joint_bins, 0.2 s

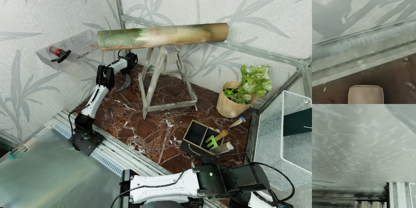R joints -56 32 44 -49 21 25, 67 -509 232, 12 -80 -58, -99 -5 -14, 46. L joints 10 162 147 -49 -40 -53, 583 507 16, 22 67 -71, 95 -31 0, 26. Camera -117 -236 782, 54 32 -78, 51 -86 0

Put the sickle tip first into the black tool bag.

128 128 128 128 128 128 128 132 99 79 174 145 165 0
